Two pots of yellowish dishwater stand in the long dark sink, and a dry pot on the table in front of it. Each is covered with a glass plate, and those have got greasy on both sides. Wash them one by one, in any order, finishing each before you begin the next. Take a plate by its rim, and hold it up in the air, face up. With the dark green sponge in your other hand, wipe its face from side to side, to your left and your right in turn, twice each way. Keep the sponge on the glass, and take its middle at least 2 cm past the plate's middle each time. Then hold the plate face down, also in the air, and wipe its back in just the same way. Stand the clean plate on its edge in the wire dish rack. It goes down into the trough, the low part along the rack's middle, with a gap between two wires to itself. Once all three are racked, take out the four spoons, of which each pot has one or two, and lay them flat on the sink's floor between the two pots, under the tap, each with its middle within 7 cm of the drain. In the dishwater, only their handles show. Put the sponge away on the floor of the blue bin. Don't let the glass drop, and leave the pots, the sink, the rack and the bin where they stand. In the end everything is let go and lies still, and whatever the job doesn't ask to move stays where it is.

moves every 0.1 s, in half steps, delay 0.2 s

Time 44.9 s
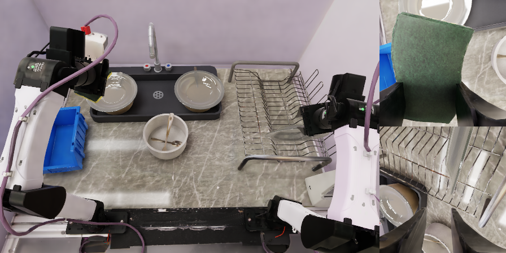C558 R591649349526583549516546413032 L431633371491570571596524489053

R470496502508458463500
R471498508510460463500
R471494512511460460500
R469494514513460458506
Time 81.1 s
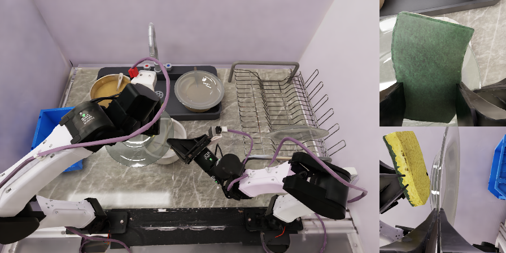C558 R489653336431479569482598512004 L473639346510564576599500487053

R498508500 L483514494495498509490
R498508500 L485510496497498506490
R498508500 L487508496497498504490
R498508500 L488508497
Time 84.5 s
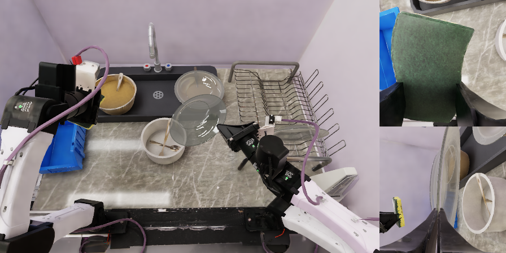C558 R530653349461513591528596498004 L427641352489572569597524490053

R586504528475540497497
R588502527476540499497
R582502526476538499497
R586500528476538499497
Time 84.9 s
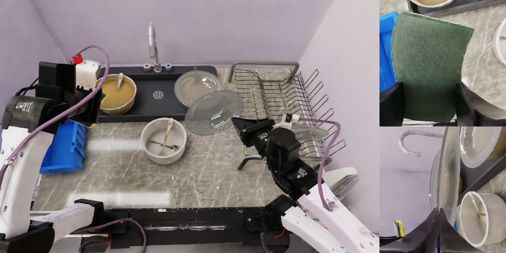C558 R542649353477520595526595486004 L428641353491571570597523489053

R586498528474538499497
R580504526474534499497
R580506526470534500497
R580508526468532500497
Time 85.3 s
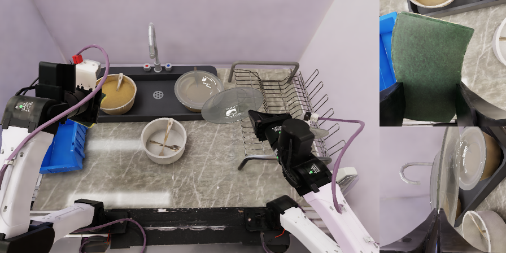C558 R556644357496526596521595475004 L428641353491571570597523489053

R572512525466530502497
R576510525466528502497
R577514523462528503497
R571516518462524503497
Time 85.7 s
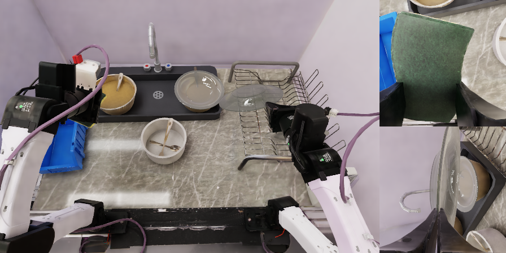C558 R569640361513536593515592463004 L428641353491571570597523489053

R575516519458524503497
R575520517452520504497
R564528512454516506497
R570536510448514504497
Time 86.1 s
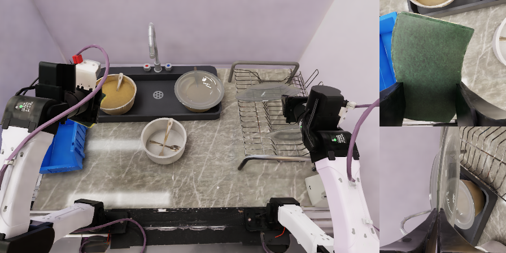C558 R581636365526547585507586450004 L428641353491571570597523489053

R569544504440510505497
R548546498446504505497
R554550497442502505497
R555556491436502508497
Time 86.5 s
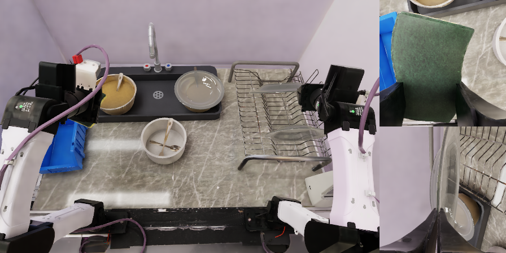C558 R594634369533560573499577437004 L428641353491571570597523489053

R543554487443500509497
R549558490445502509497
R538566479443500509497
R536562477441500509497
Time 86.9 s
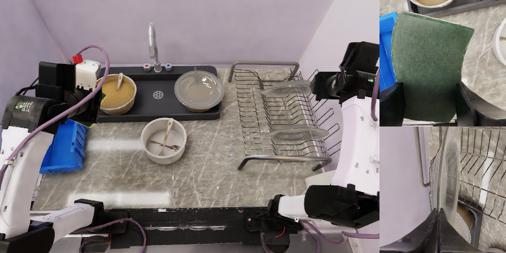C558 R603633373536571561495566425004 L428641353491571570597523489053

R528558478449500508497
R515570474455498510497
R506576467457498509497
R502574468459498507497
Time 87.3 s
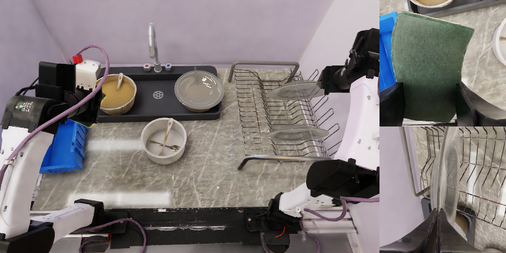C558 R610635376536579550492556418004 L428641353491571570597523489053

R505572475461498507497
R505570479463498507497
R505566477465498506497
R505564475466498506497
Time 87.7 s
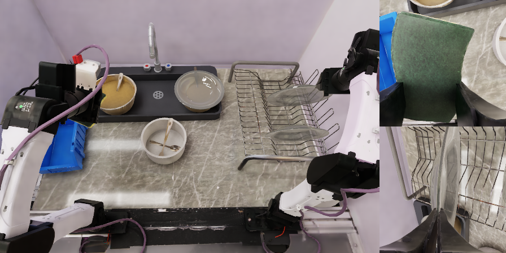C558 R611639376535582545491550414004 L428641353491571570597523489053

R505562473466498506497
R505558471468498504497
R502554469468498504497
R502552469470498506497
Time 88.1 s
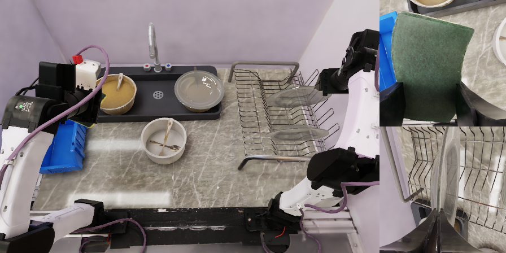C558 R611641377534584543491548413004 L428641353491571570597523489053

R500550470470498506497
R500550470470498506497
R498550470470498506497
R498548470472498505497
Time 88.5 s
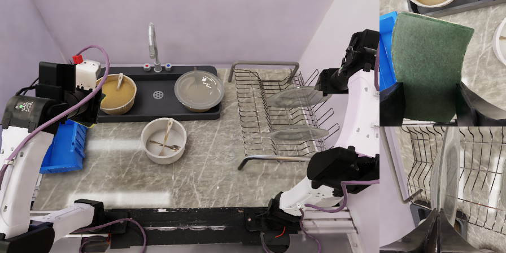C558 R612641377535584542491547412004 L428641353491571570597523489053

R496536470476500505497
R495522472484500504497
R493512479488500503497
R494508485492500503497
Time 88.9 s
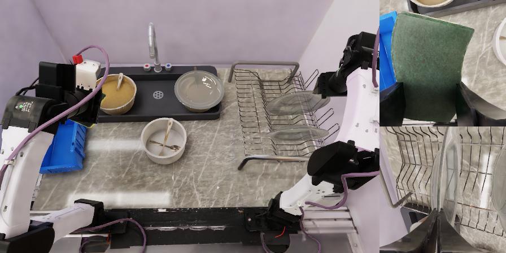C558 R612646375533588535491540409004 L428641353491571570597523489053

R497506492
R498502498
hold
hold
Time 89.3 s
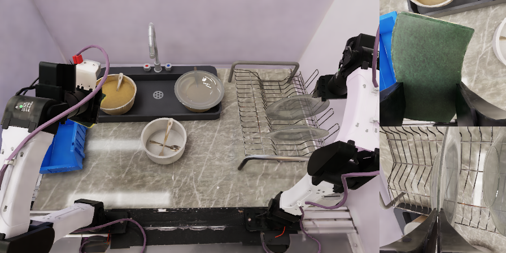C558 R612647373532589531491536407004 L428641353491571570597523489053

hold
R502510504
R505522505502498500497
R506532503
R506540501506498499497
R502532498510498499497
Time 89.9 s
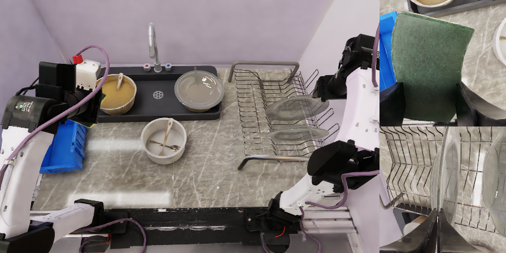C558 R612649373532590530490535407004 L428641353491571570597523489053

R500518498518498496497
R502502498517500494497
R502502498518500496497
R502502498516498496497
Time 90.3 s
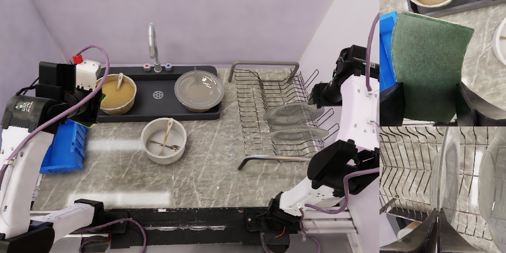C558 R612657372531590530490534406004 L428641353491571570597523489053

R500506496516498498497
R498498498514498498497
R496498499514498498497
R496500497514498500497
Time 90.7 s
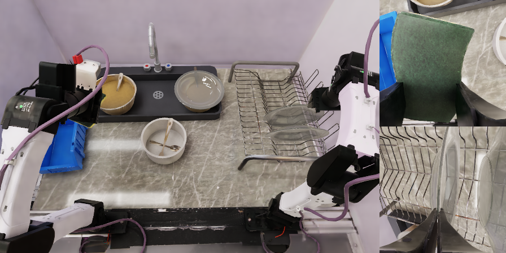C558 R613659371533589532490537408004 L428641353491571570597523489053

R495504495516498500497
R495506495514498500497
R496504499512496501497
R496502502510496501497
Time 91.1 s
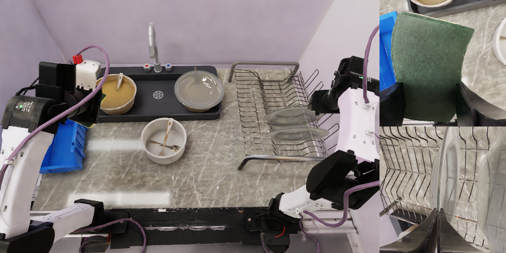C558 R613660370533587536490541409004 L428641353491571570597523489053

R497502504508496501497
R496502502506498501497
R496502502
R496502502
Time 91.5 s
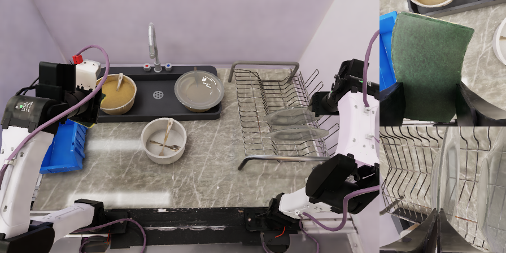C558 R613660370533587538490543410004 L428641353491571570597523489053

R496500502
R497500504
R497500506
R499500506
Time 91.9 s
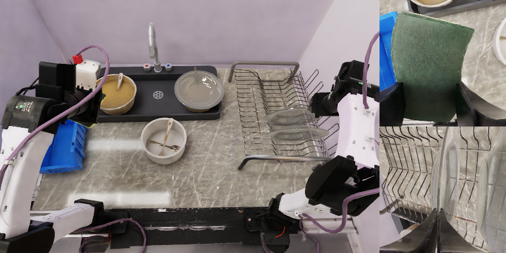C558 R613660369533586539491544411004 L428641353491571570597523489053

R499500506
R499500506
R499500506
R499500506502498500529 L514520484498506498490
R499500504502498500529 L529542470498510496490
R493484493500500500525 L543560456497516494490
R484478466490502501500 L551554453503518492490
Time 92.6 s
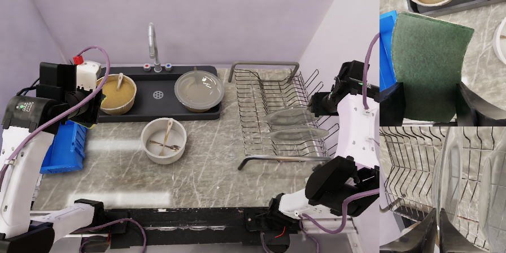C558 R613659371533585542491547412019 L429643352491572569596523488053

R476466455488502501500 L549544460509516489490
R474452449488500499500 L550544466508514487490
R469442447488496497500 L552548467506514485490
R467444444485494496500 L554550467504514485490
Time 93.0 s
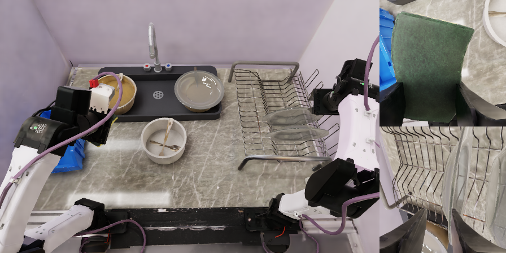C558 R612656371533583545492550414032 L435655343499575566595522476053

R473462445481496496500 L544534479504510487490
R478486450477490493500 L544536479504508485490
R480504456474484487500 L544540479504504485490
R481510462473478481500 L551554470502506486490
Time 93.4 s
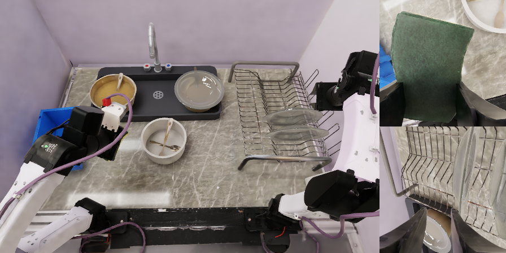C558 R608646369532581549495553415032 L442664336508576564593518467053

R487508463475480481500 L541538475503502488490
R490508465477480479500 L540538481500498486490
R492508465477478477500 L540540483498492486490
R490510467477476475500 L547558476494492487490
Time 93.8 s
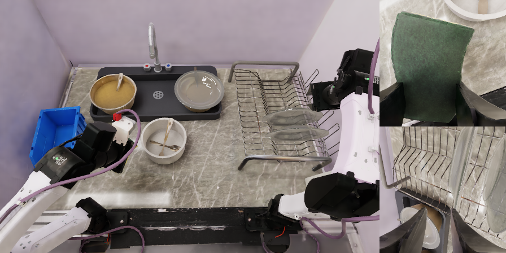C558 R604646368532581549507550414032 L448673330514577562591515461053

R494512468477480477500 L542546479496492486490
R497516472477480475500 L540546485494484487490
R499518474476478473500 L543548489490476485490
R495520474476476471500 L549560486486472488490
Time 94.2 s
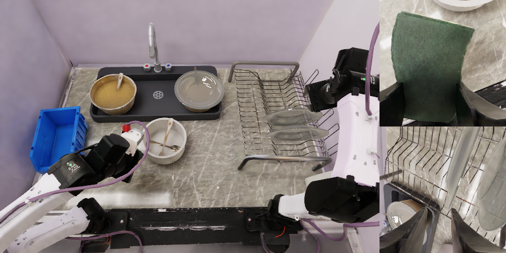C558 R602645368533580551521547414032 L454682324517580558591511459053

R499520474477482477500 L539548489489476489490
R499520474477480475500 L539550491489468489490
R497520474476476471500 L541552493486462488490
R497520474476476471500 L541550493486464488490
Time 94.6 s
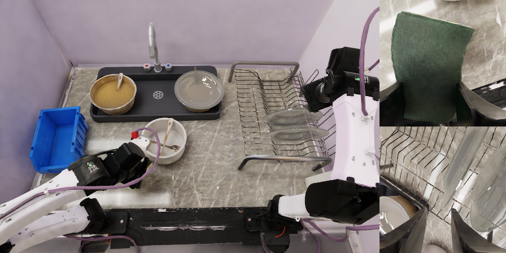C558 R599645368534578553534542416032 L459691321513585552594507465053

R493520475474470465500 L542562497485466490490
R493520477473468461500 L539564503487466490490
R491522479472464455500 L536564516495474489490
R489522479472462453500 L533564526499482490490
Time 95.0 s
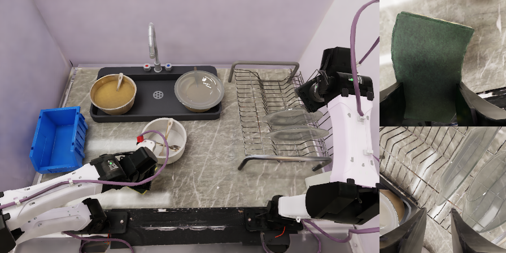C558 R596646369535576555550534421032 L464701319506589545598504479053

R491522479472460451500 L528540531503490490490
R492520481474460451500 L526516533505494489490
R492520483476460451500 L522496534505494489490
R492520483478460450500 L520494530503498492490
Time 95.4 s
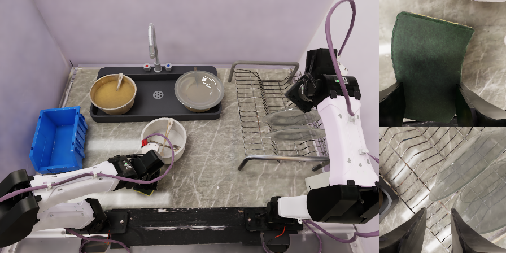C558 R590647370535573558571520432032 L466711321503590542599504486053

R490520485482460450500 L518494528501500494490
R488520487484460450500 L520490528501502494490
R487520492486460449506 L522486532503502494490
R487520496488460449506 L524482533503502492490
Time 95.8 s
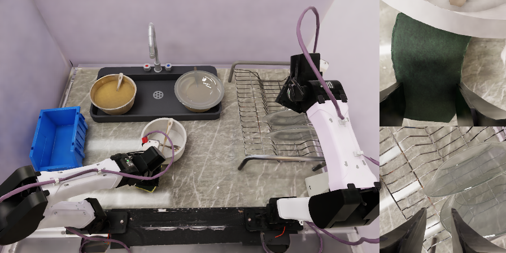C558 R584650370534569563586503450032 L467712324503590543599503489053

R486522498492460449505 L526482535503502492490
R484522500494460450500 L524482533503502492490
R482520502498462450500 L524482527503502494490
R480518504502462451500 L523480523505500491490
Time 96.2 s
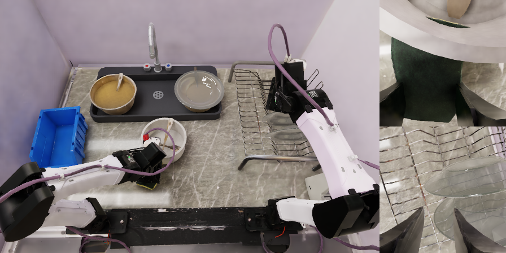C558 R578653371531564570595486471037 L468713327503590543599502489053

R479520507504462451500 L517468506505500491490
R477522509506462451500 L511456489505500491490
R473520513510462452500 L504438479505500491490
R472520516514462452500 L495426474505498491490
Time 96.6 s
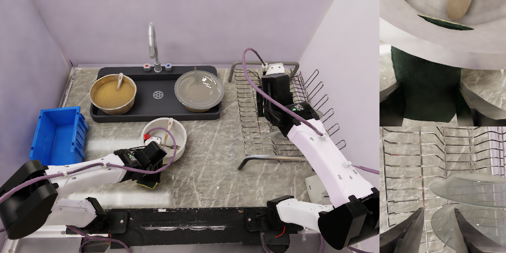C558 R571657371524556579595470492037 L468713327503591542599503488053

R470520516516464454500 L483414490503496496490
R470518516517466456500 L472410503500494500490
R482508514514478464500 L473428507498494502490
R486504514512480466500 L467428510498494502490
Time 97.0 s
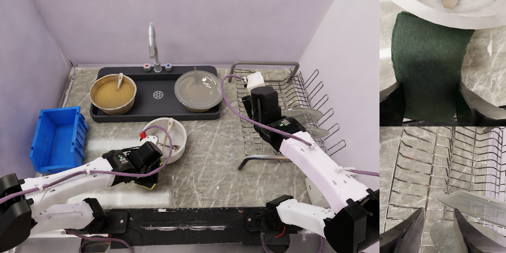C558 R564663373514546587588453510037 L467703325507589545599498487053

R486506514512482468500 L461426507
R483516510510480467500 L461414511
R477522507508478467500 L464402515500500502490
R475522509508478467500 L463404513502504504490
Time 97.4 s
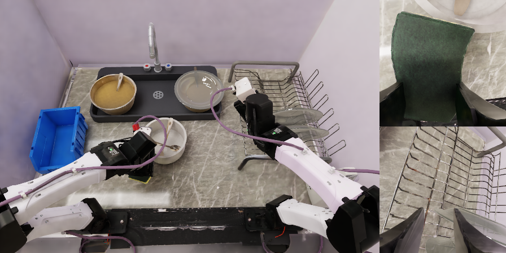C558 R559664375507537593580442517038 L463693328505589546600499491053

R471524512508476467500 L463408509501504506490
R469528512508476465500 L459410509505506507490
R465534512506476465500 L459406511507506509490
R465534512506474465500 L459408511509506511490
